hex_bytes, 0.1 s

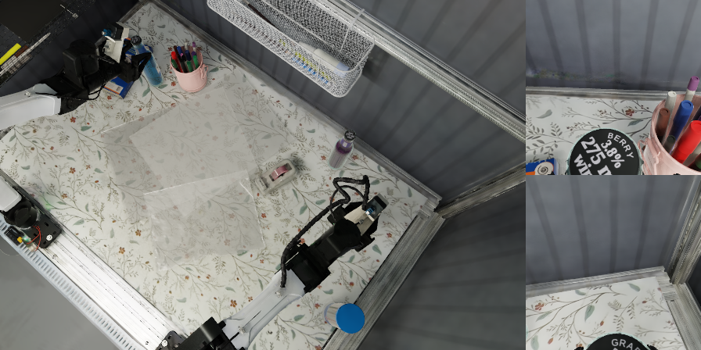R 249 904 194, 71 38 60, 65 0 -76, 30. L -342 941 645, 55 37 75, 80 0 -59, 61. Camera 1120, 0 96 29, 100 0 0

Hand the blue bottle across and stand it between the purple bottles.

8368208B17EC803803FFF80A7FF8198008008005A7
